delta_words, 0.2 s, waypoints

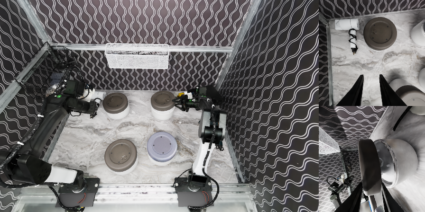R 125 740 620, -85 39 35, 35 92 -17, 39. L -352 643 489, 7 86 51, 99 -1 -12, 34. Camera 885, 2 78 62, 100 -3 0

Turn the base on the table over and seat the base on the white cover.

R left 2 down 8 away 1 tipaway 2 tipleft 1 close 12 L right 0 tipaway 0 open 1
